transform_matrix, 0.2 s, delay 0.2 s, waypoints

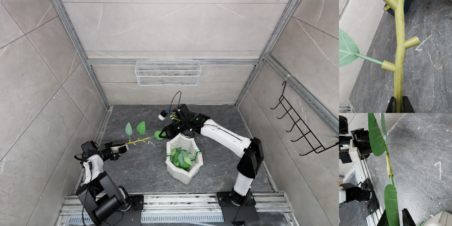R 278 97 249, 1 79 -61, 69 -44 -57, 16. L 280 334 147, 69 -57 -45, -68 -29 -67, 9. Camera -127 77 902, 65 -3 -76, -4 -100 1
right matrix: 0.720 0.694 0.005 0.278 0.422 -0.445 0.790 0.097 0.550 -0.567 -0.613 0.249; gripper: 0.016
left matrix: -0.247 -0.684 0.686 0.280 -0.768 -0.293 -0.569 0.334 0.590 -0.668 -0.453 0.147; gripper: 0.009

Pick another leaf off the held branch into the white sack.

right matrix: 0.708 0.706 0.034 0.279 0.408 -0.447 0.796 0.104 0.577 -0.550 -0.604 0.251; gripper: 0.000
left matrix: -0.243 -0.685 0.687 0.279 -0.767 -0.299 -0.568 0.334 0.594 -0.665 -0.452 0.146; gripper: 0.000
